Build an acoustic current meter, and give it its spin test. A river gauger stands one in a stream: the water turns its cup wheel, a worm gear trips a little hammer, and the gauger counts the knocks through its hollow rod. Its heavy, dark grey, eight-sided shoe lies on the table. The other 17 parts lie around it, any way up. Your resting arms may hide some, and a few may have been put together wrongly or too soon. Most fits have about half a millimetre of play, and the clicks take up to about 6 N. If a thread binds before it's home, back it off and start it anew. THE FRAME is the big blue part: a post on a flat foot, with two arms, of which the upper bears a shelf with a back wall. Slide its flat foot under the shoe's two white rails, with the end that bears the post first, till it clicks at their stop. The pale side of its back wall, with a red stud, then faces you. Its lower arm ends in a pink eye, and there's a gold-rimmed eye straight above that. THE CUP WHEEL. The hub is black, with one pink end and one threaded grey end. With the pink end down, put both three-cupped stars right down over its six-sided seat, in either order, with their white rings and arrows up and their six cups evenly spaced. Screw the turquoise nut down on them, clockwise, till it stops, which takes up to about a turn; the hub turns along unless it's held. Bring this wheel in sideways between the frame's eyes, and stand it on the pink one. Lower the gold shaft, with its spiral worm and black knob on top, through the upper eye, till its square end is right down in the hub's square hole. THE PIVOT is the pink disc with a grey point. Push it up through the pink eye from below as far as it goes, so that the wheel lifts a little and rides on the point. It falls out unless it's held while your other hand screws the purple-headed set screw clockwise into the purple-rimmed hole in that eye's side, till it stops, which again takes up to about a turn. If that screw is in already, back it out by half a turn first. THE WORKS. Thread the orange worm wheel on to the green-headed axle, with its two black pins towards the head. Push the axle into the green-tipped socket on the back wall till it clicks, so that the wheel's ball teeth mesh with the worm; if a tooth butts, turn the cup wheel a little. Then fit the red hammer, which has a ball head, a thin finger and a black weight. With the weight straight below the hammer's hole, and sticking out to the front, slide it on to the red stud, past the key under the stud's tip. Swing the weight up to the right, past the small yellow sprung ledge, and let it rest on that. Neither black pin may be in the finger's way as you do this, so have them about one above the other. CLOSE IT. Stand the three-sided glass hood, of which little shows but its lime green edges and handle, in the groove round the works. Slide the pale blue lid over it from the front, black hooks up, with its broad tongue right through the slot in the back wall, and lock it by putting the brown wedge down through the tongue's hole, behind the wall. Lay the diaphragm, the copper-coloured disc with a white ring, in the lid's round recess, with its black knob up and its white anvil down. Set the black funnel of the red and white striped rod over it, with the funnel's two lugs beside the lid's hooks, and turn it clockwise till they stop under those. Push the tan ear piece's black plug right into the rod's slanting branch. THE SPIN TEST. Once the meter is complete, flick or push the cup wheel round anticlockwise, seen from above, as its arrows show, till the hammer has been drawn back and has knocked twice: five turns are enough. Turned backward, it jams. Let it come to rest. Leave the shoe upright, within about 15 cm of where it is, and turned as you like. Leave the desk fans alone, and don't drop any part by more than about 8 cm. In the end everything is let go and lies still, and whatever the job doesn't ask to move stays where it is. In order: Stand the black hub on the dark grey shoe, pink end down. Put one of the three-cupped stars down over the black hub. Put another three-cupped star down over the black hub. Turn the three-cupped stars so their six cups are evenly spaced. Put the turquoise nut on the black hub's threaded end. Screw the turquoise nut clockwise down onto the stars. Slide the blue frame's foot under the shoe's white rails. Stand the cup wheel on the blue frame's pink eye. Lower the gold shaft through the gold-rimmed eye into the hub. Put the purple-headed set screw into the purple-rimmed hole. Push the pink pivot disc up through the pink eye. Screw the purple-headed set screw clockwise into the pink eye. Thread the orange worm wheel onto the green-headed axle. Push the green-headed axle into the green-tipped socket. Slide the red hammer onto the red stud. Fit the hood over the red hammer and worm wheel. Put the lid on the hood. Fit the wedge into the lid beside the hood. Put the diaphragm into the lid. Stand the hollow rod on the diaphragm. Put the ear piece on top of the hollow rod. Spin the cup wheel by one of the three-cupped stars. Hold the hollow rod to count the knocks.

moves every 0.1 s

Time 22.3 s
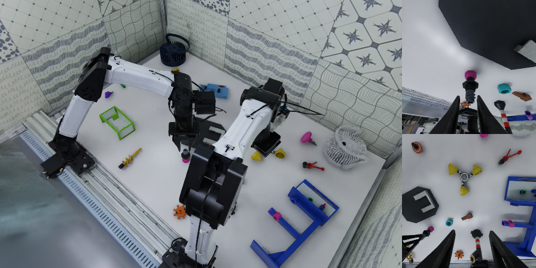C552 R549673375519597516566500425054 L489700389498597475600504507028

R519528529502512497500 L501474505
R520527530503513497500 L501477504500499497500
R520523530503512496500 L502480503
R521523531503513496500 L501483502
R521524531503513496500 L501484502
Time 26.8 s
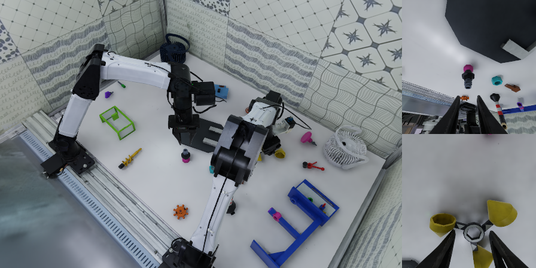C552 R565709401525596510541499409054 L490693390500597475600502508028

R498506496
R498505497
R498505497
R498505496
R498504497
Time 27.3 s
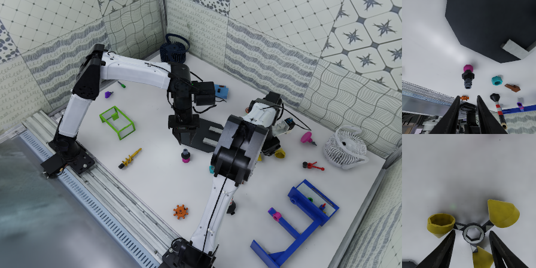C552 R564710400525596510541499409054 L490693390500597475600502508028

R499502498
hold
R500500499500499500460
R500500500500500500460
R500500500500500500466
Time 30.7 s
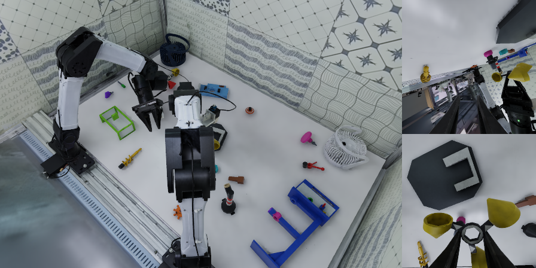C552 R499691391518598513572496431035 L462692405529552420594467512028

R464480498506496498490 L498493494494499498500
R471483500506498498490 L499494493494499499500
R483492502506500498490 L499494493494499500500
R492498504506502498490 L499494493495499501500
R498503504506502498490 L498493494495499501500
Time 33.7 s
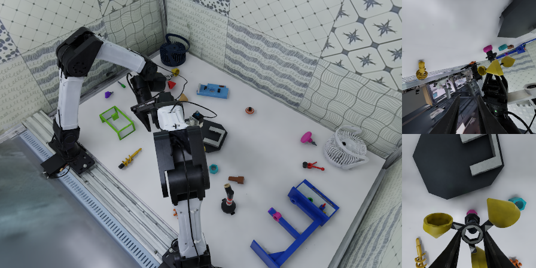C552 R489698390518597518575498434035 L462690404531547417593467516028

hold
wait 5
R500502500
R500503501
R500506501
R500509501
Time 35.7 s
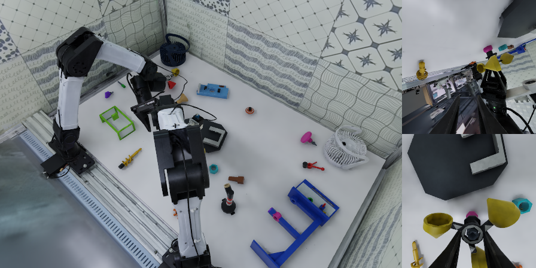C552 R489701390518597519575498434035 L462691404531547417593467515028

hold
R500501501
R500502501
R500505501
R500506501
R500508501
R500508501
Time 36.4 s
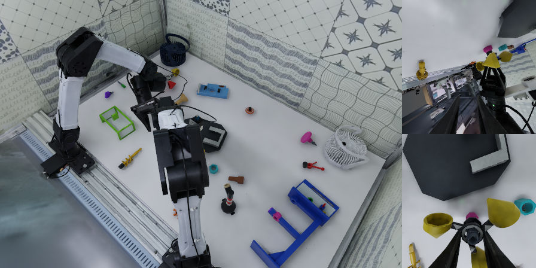C552 R489703390518597518575498434035 L462691404531547417593467515028

R500508501
R500508501
R500506501
R500504500
R499502501
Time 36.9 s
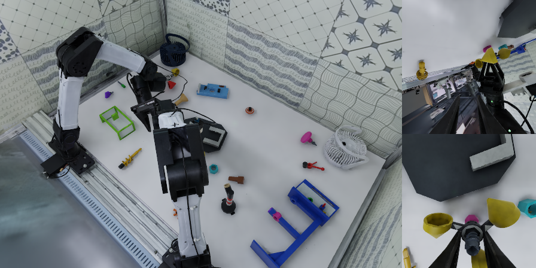C552 R489706390518597518575498434035 L462691404531547417593467515028

hold
hold
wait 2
R500500500500500500514
R500500500500500500508
R500500500500500500507
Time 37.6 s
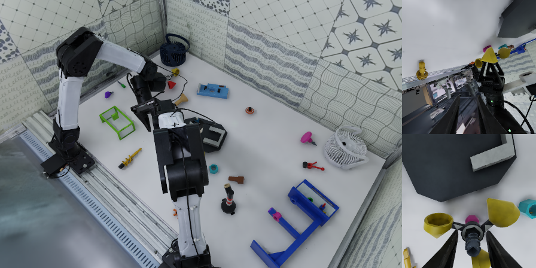C552 R489706390518597519575498434044 L462691404531547417593467515028

hold
hold
hold
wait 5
R499497497 L496499506505501502526
R498494495498500500500 L491498513509502505526
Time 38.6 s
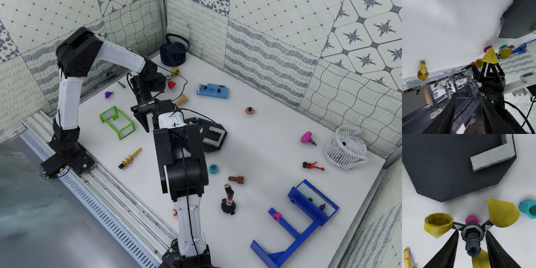C552 R489706390518597519575498434043 L461691404529549418594467514047

R497489493 L488494524516502507514
R497483492 L486487535521502507500
R495474494 L485482542524503507500
R493464496 L483481543526503508500
R492461500504500501500 L484486544525502509500
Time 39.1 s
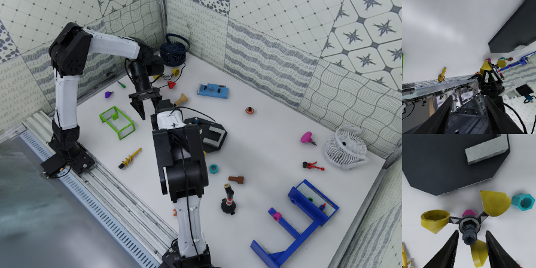C552 R488703387519597514576494435043 L458689418524570433596471503054

R493463504506501501500 L485489545525501510500
R495473503505501501500 L489492533519500508500
R497481502504502501500 L495497534518499507500
R498484502503502501500 L500501537517497506500
R498484503504502501500 L506503545519496505500
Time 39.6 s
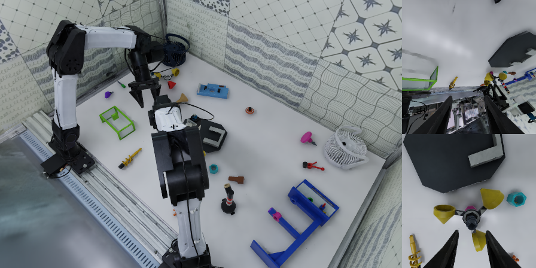C552 R487699387519597515576495436043 L456688432517585451598479497054

R497484504505502501500 L508506551520494505500
R497484505505502501500 L508511553520494506500
R497485505505501501500 L507510548518494505500
R498489504503501501500 L508508550519494505500
R500495501 L509507552520494505500
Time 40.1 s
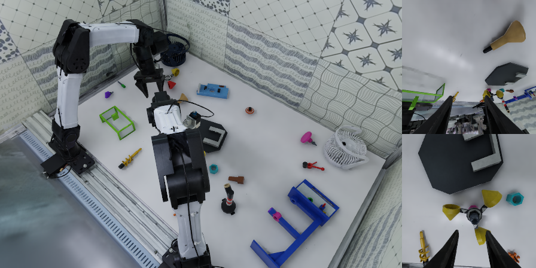C552 R487695388518597519575499434043 L459691447514595470599485499054

L509506550520494505500
R501502499 L509506552520494505500
R500502500 L508506554521494505500
L508505551520494504500
L508506553521493505500
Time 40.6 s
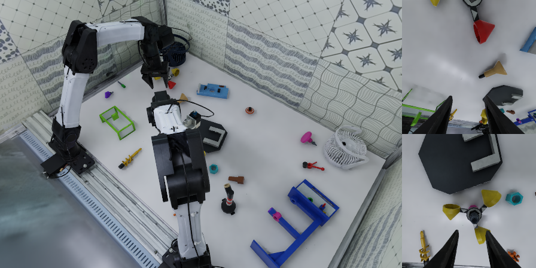C552 R487695388518597519575499434043 L461693463509599491600491501054

L508505556522493505500
L509504553521494504500
L508503555521494504500
L508502553521493504500
L508501553521493503500
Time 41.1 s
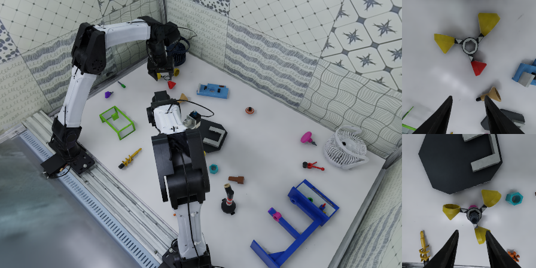C552 R487695388518597519575499434043 L464696478503599511600497505054

L506500542517494502500
L505500537516495502500
L505500534515495501500
L505501533515495501500
L506501531514495501500
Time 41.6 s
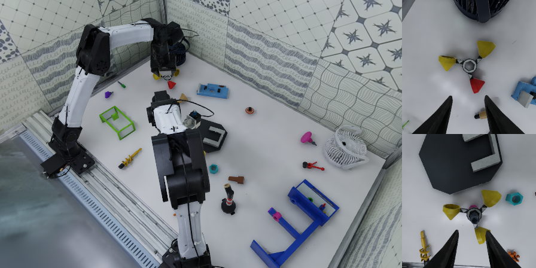C552 R487695388518597519575499434043 L465698487498597523600500508054

R500502499 L506499529513495500500
L507498527513496500500
L506497523512496499500
R501502499 L505499519511497499500
R501502499 L503503515509497500500
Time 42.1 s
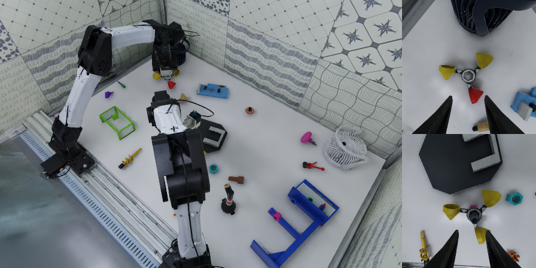C552 R487695388518597519575499434043 L465699491497595530599500511054

L502504511508497501500
L502501511507497500500
L503498511507498499500
L504497510506498499500
L504496510506498499500
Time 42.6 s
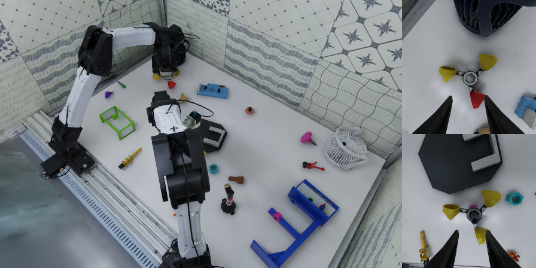C552 R487695388518597518575499434043 L465701492495595532599501512054

L504495510506498499500
L504496509505499499500
L504497506504500499500
L503497504
L502498501
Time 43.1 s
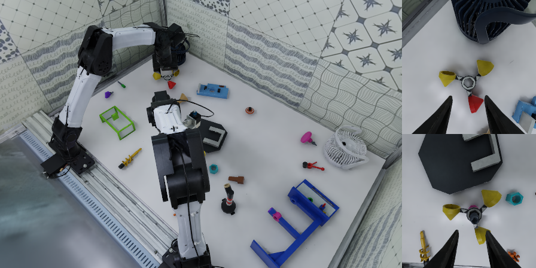C552 R487695388518597518575499434043 L465700494495593536599499514054

hold
hold
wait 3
L499506502
L499512505
L498518506
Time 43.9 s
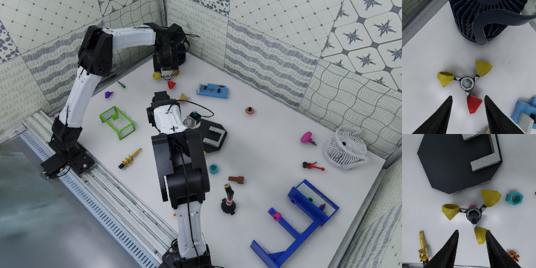C552 R487695388518597518575498434043 L466700495496593538599498513054

L497522507
L496525506
L496525505
L496520504
L495518505
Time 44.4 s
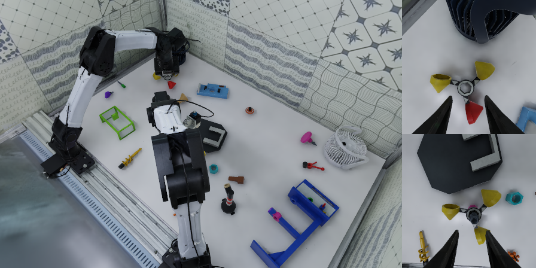C552 R487695388518597518575498434043 L467705496497592538599498513054

L495517505
L495519505497500501500
L494521504496500502500
L495519503497500502500
L497514502
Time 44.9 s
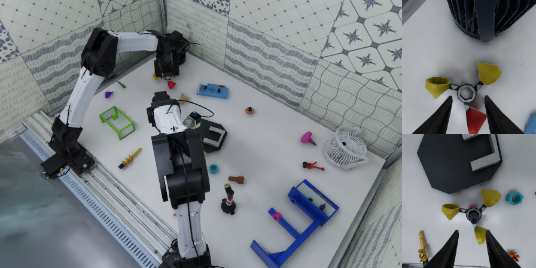C552 R487695388518597518575498434043 L466709496495593537599500513054

L498509503
L498508503
L498508502
L497508502
L497508501
L497508501
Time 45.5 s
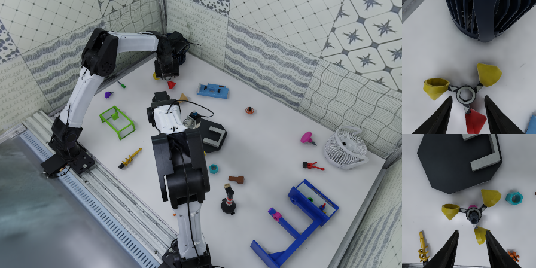C552 R487695388518597518575498434043 L466710497496593537599500513054

L498506501
L499504501
L500501500
hold
L502498500
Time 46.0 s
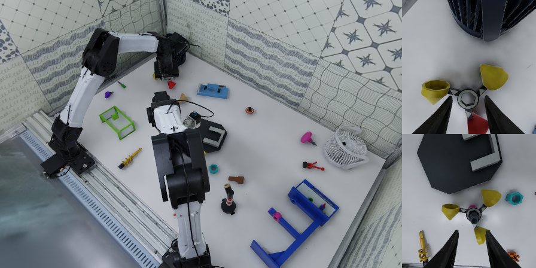C552 R487695388518597518575498434043 L465711497495593536599500513054

L501498500
L501498500
L501498500
L501498500
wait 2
L501498500
L501497500
L501496500500499499500
L501496500
L500497500
L499498499
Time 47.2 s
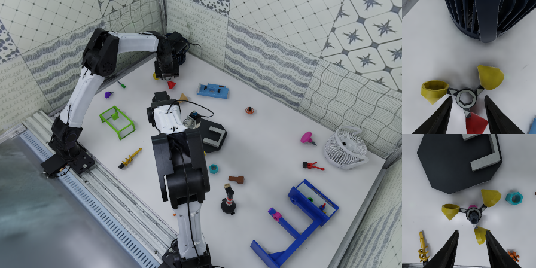C552 R487695388518597518575498434043 L466710497496593536599499513054

L499499498
L498499498
L498499498
L498499498
hold
hold
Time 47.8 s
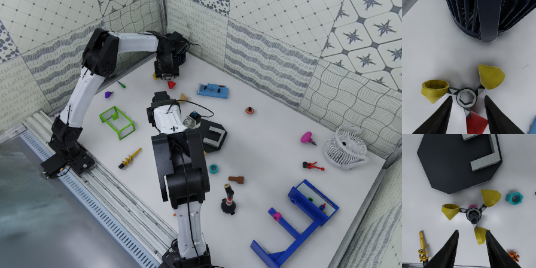C552 R487695388518597518575498434043 L466711497496593536599500513054

L499499500500500499460
L499499500500500499460
L500499500500500500466
L499499500500500500467
L499499500500500500467
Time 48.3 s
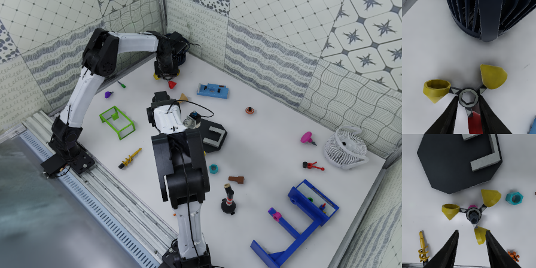C552 R487695388518597518575498434043 L466711497496593536599499513035

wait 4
R497497501505501501500 L499494499
R494494503510503503500 L498490497
R493487499516506505500 L502479493499503500490
R491474499524508507500 L506469488499506501490
R490465499529509509500 L514463479500513500490
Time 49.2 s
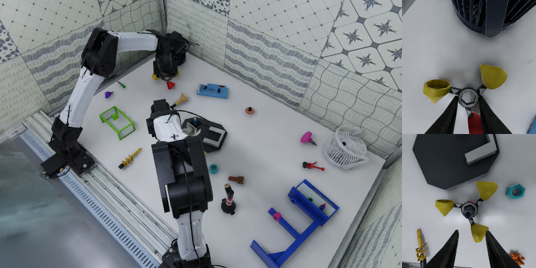C552 R486696382516596525572506431043 L465709494495594532599502512035

R490464500530510509500 L520458474502519499490
R492471506524508507500 L521465476502517499490
R493474505522508507500 L522472472502519499490
R493475504523509507500 L521479469501521500490
R494476501521508506500 L517484472500519501490
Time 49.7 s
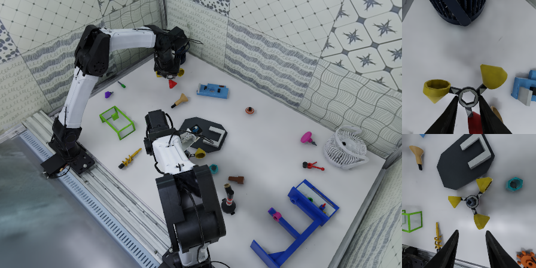C552 R484690378512588545565527430043 L470699484502595532600501491035

R493473501523508507500 L521478470501520500490
R494472502524509508500 L522475468501522499490
R495476501521508507500 L517477470501519500490
R495479501522509508500 L518476467501521500490
R495482501524510508500 L519477465500522500490
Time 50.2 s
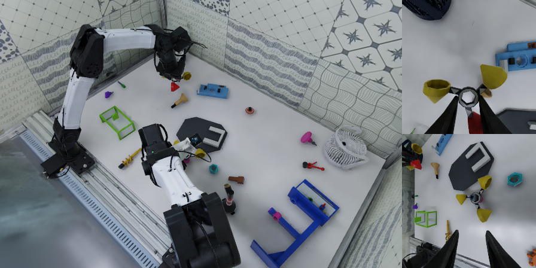C552 R482686374510579561558545432043 L477693473510595530595500469035

R495485500522508507500 L516481469500519501490
R495484500523509508500 L518478467500520500490
R494482502525510510500 L519476466501522500490
R495483502523509509500 L518476470501520499490
R495483501524510510500 L520473468501521498490
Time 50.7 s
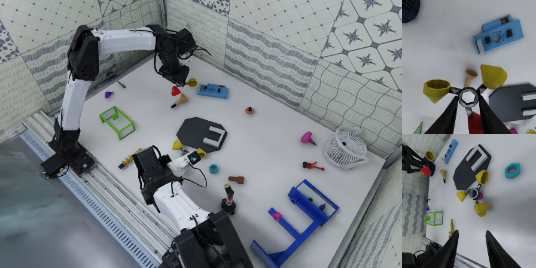C552 R480688368510567573551560438043 L482688461514596525585501448035

R495482500526510511500 L522471466501522498490
R495483500524509511500 L521472472502519497490
R496483499524510511500 L521474467502521496490
R495482499526511512500 L520476463502523496490
R495482499522509511500 L516480470502519496490
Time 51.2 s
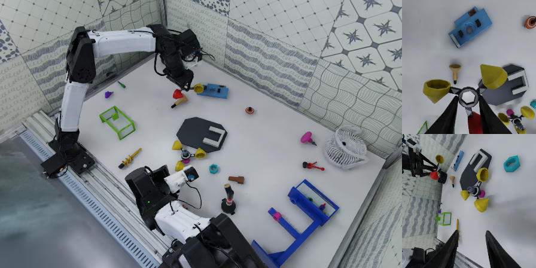C552 R478691363511552585544574449043 L488682449521596520571499429035

R497484500518507509500 L514487465503521495490
R497485502514506508500 L512495461503522495490
R496488501511504506500 L512497467504519494490
R498490502508503505500 L516495466504520492490
R499487504507503504500 L515495464504520492490
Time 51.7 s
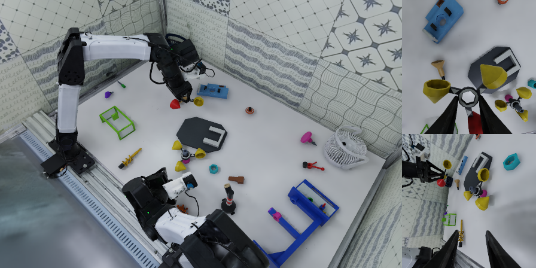C552 R477690362512544589539580455043 L488684435525596515553499415035

R499488504506503504500 L513495467503519493490
R499489503505502503500 L513495463503520493490
R498490503505502503500 L513496461503521492490
R498491503504501503500 L512497464503519493490
R499493502503501502500 L512497461502521493490
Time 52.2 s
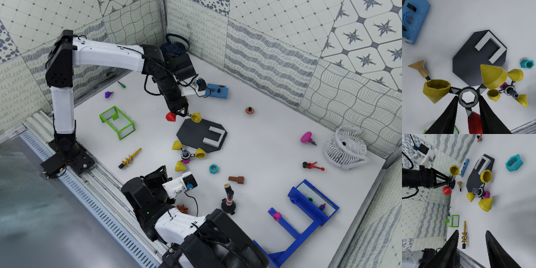C552 R477688363513541590537583457043 L488686421529595510533500406035

R499496501 L514497460502521492490
R499497501 L512497464502519493490
R499498500 L512497460501520493490
L512497458501521492490
L511497462501519492490
